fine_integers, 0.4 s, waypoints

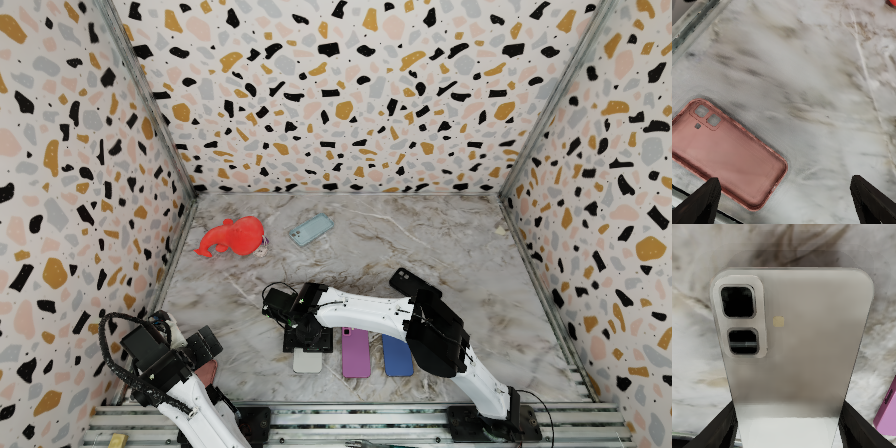R 166 124 43, 0 7 -100, 1 -100 -7, 71. L 138 383 107, 53 14 -84, 55 -81 21, 93. Camera -136 61 893, 64 -1 -77, -1 -100 1
16634,12355,4271,-30698,-103,16,7129,13819,38328,10699,28198,9509,8853,9275

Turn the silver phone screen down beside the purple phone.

16405,10841,2044,-31383,57,-30,6416,12547,42412,8872,27331,16318,7782,9386
